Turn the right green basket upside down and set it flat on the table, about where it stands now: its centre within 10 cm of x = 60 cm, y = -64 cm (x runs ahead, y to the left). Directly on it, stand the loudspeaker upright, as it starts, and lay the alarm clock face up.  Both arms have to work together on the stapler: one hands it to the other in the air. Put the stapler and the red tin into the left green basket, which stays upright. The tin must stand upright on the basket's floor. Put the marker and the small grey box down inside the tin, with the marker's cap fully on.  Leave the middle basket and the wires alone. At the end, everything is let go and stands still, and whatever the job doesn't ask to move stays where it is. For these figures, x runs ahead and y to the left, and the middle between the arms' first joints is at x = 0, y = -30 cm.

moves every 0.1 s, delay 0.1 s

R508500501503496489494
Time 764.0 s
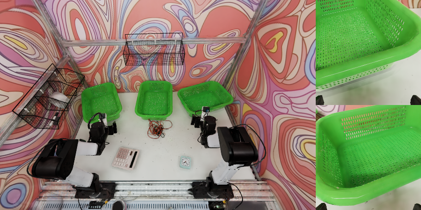C550 R565690387504535594600505494091 L408692379489542590599508509091

R516500502507492478494
R523499502510488468489
R523496503513485463493
R520488505516482460490
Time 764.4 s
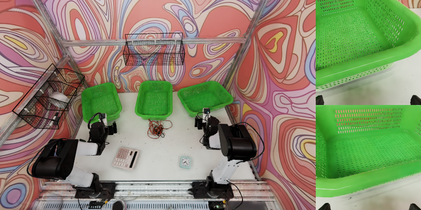C550 R572694386506532594599483500079 L408692379489542590599508509091

R517484507517480459493
R516483506518479458489
R515482506518479458493
R515481508518479457490
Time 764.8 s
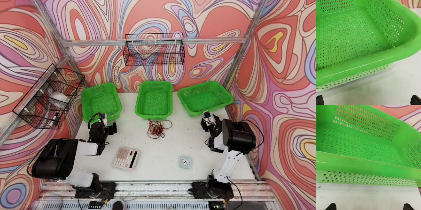C550 R580694386502524597588453510068 L408692379489542590599508509091

R514481508518479457493
R514483507518479457489
R514488504517479457492
R514492503515479457489
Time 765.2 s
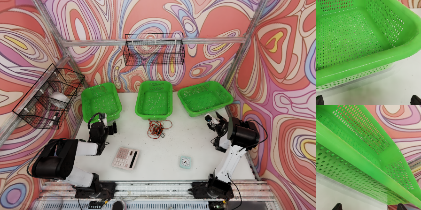C550 R588691388493513599560422515056 L408692379489542590599508509091

R513493502515479457493
R512495502514479457490
R513499501513480458493
R505504499508484471500
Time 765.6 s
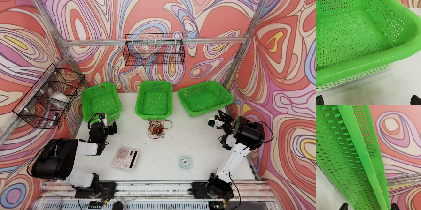C550 R596688390480505598521403509043 L408692379489542590599508509091

R498507498503489483500
R492509497500492492500
R494508498499495497500
R496506499499496499500
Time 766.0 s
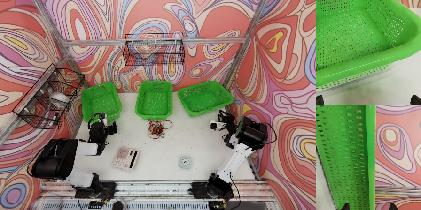C550 R598688389472505596500400505041 L408692379489542590599508509091

R497506500498497500500
R498505500
R500503501
hold
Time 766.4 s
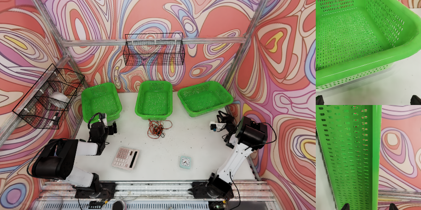C550 R597689389470507595499400507041 L408692379489542590599508509091

hold
hold
hold
hold
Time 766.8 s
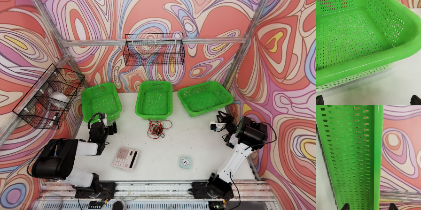C550 R597689389469507595499400507041 L408692379489542590599508509091

R497498509501499500500
R494496519
R492496525500498500500
R489497527
R490500524
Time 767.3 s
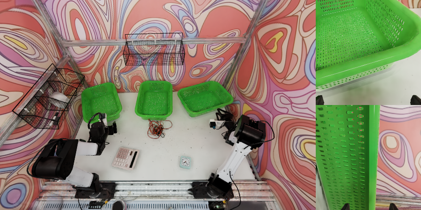C550 R595687396466505594497400505041 L408692379489542590599508509091

R493503522498501502500
R494505520498502502500
R494504521498502502500
R496502514498502502500
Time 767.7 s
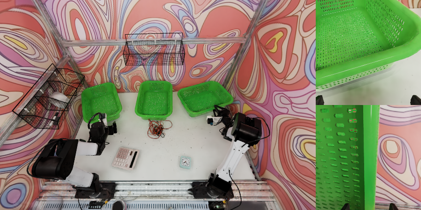C550 R592688402465506593497400505041 L408692379489542590599508509091

R498501509498502502500
R500501504499503502460
R500500503499502502460
R500499503500502502481
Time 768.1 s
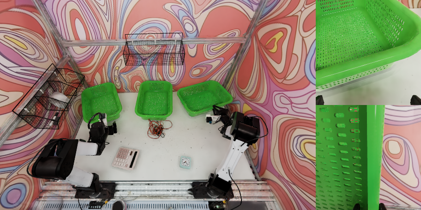C550 R592688404466506594498400506010 L408692379489542590599508509091

R500500502499502502491
R500500501499501502491
R500501501499501502491
R500489500
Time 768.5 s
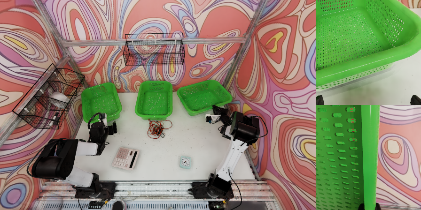C550 R592688405466506594498400506010 L408692379489542590599508509091

R501478500
R501467499
R501457499
R500451499
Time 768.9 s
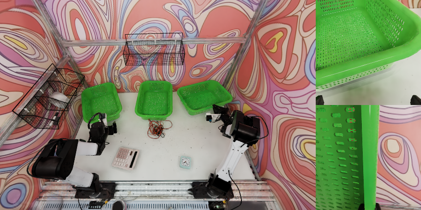C550 R592684405467509594500400509009 L408692379489542590599508509091

R500447499503500499492
R500457500504500498492
R500464501506499497492
R500469502507499496492
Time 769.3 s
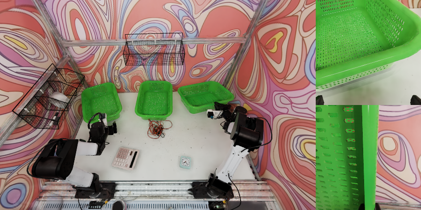C550 R592679404468512594504401513009 L408692379489542590599508509091

R499470501508499495492
R499470501508499495492
R499471501508499495492
R499472501508498495492
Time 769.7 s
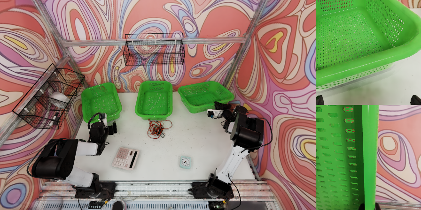C550 R592678404468512594504401514009 L408692379489542590599508509091

R499475501508498495492
R499481501507498496492
R499489500505498497492
R499495500503499498492
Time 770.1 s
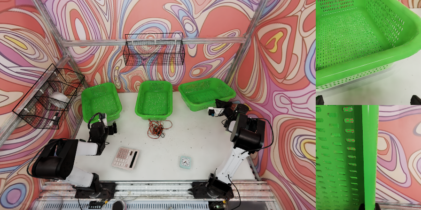C550 R592672405468508594501400509009 L408692379489542590599508509091

R499497500502499498492
hold
hold
hold
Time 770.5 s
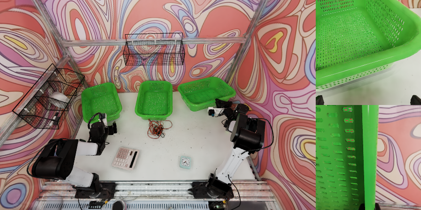C550 R592671405467507594500400507009 L408692379489542590599508509091

hold
hold
hold
hold
hold
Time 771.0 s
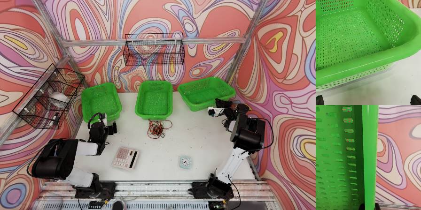C550 R592671405467507594499400507009 L408692379489542590599508509091

hold
hold
hold
R500504499499500501495
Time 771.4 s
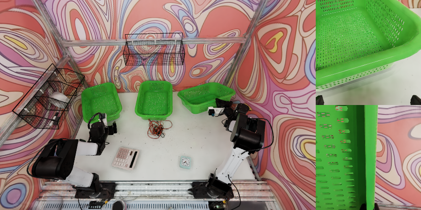C550 R592670405467506594499400506006 L408692379489542590599508509091

R501504499499501501495
R501504499499501501495
R493490487496506512494
R485477474493511523495
R478465463490515533495
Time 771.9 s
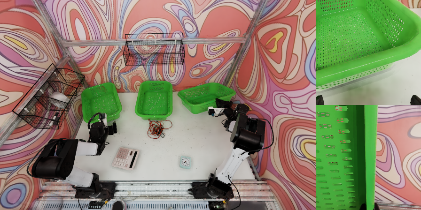C550 R591669403469506595502400507007 L408692379489542590599508509091

R476459462489517538495
R481463466488519541494
R486474468486520543495
R491491474485520546495
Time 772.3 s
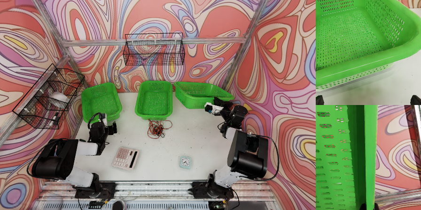C550 R580651391479500598532406507007 L408692379489542590599508509091

R493504479484519548494
R495514485486518549494
R496517488488518549494
R497515489490518549495
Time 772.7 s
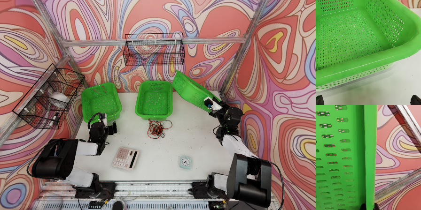C550 R572645383493502600572431507007 L408692379489542590599508509091

R497510489493519548494
R498505489495519548494
R499501489497520548494
R506495491500522549494
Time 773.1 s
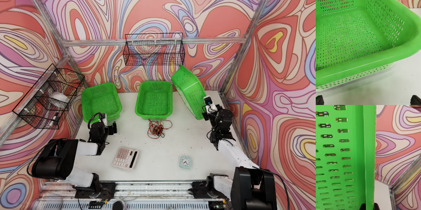C550 R565649380499511599592460505007 L408692379489542590599508509091

R511490492503524550494
R519488497505525551494
R519489500507522551494
R513498504505516550494
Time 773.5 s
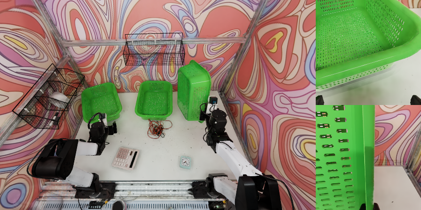C550 R565650377512515598599501488007 L408692379489542590599508509091

R508503506504512550494
R506507508504510549494
R505510510503510549494
R506515512503510548494
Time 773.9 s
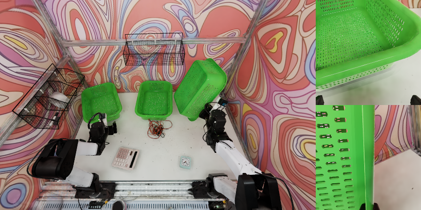C550 R567652378515518597587543478007 L408692379489542590599508509091

R507519515504511548494
R510525518505512548494
R511527521506512548494
R511529521507512547494
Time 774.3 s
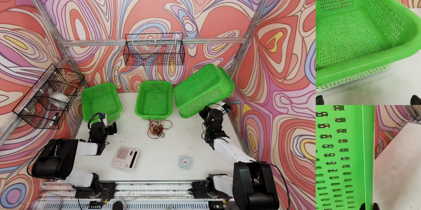C550 R568663382517527595554578468007 L408692379489542590599508509091

R510530521508512547494
R508537519508512544494
R507544518508511541494
R506550512506508530494
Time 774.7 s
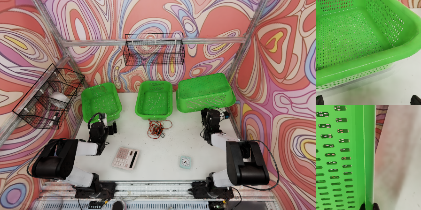C550 R571675387517532593518592465007 L408692379489542590599508509091

R505551507506506520494
R504542504506504511494
R503533504507502506494
R503518505508502503494
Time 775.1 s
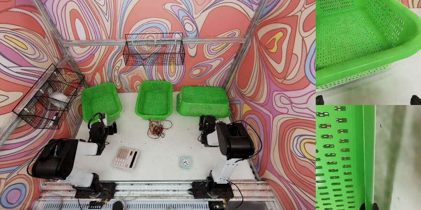C550 R571699388515539591496592461007 L408692379489542590599508509091

R504510504508502502494
R504508503505502501494
R504511502502502501494
R504509501
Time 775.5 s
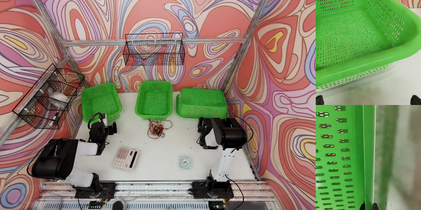C550 R571703389514537592494593463007 L408692379489542590599508509091

R504506501
R505501502
R504500502
R504500502
R505500502
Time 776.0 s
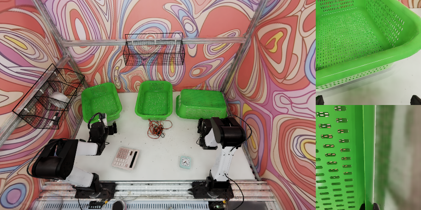C550 R571705389514538591494592462007 L408692379489542590599508509091

R504500502
R504499501
R502499501
R501499500
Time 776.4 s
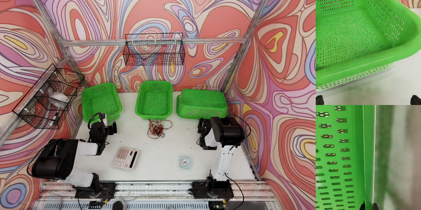C550 R572705389515537592493593464007 L408692379489542590599508509091

R501500500
hold
hold
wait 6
R500503499495500500514
